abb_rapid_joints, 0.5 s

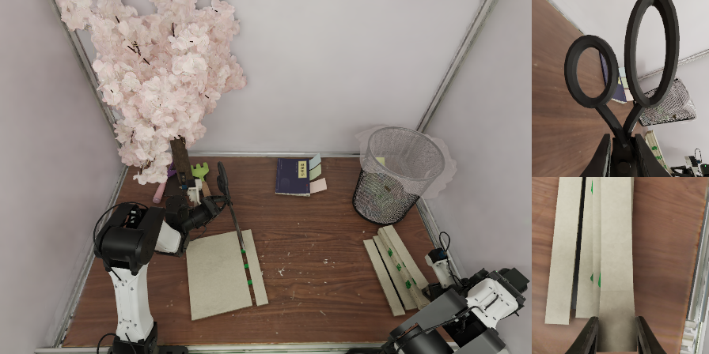R joints -62 68 39 -51 -27 -74, 164 -447 76, 47 9 -88, 24 -97 4, 32. L joints -8 117 42 65 38 -59, 449 140 97, 68 -72 -13, -23 -38 90, 22. Camera -148 24 888, 66 -1 -75, 0 -100 2
T_ROB_R: MoveAbsJ [-62.4,67.9,39.1,-51.0,-27.1,-73.8], vmax, fine, tool0;
T_ROB_R: g_MoveTo 32.3;
T_ROB_L: MoveAbsJ [-8.1,116.6,42.4,64.8,38.5,-58.6], vmax, fine, tool0;
T_ROB_L: g_MoveTo 22.3;

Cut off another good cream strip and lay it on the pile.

T_ROB_R: MoveAbsJ [-62.6,68.3,38.5,-51.8,-28.3,-73.8], vmax, fine, tool0;
T_ROB_R: g_MoveTo 0.0;
T_ROB_L: g_MoveTo 0.0;
